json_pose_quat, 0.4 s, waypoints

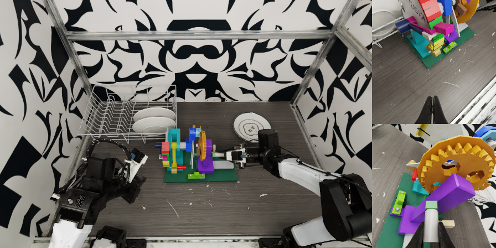R 304 -82 160, 22 92 -33, 84 -1 54, 16. L 172 207 227, 52 -48 -70, -61 -79 9, 0. Camera -125 73 887, 63 -2 -78, -1 -100 1
{"right": {"position": [0.304, -0.082, 0.160], "rotation": [0.208, -0.458, -0.674, -0.542], "gripper": 0.016}, "left": {"position": [0.172, 0.207, 0.227], "rotation": [0.165, 0.879, -0.281, 0.348], "gripper": 0.000}}

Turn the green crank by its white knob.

{"right": {"position": [0.290, -0.081, 0.137], "rotation": [0.219, -0.479, -0.675, -0.517], "gripper": 0.001}, "left": {"position": [0.172, 0.208, 0.226], "rotation": [0.165, 0.880, -0.275, 0.349]}}
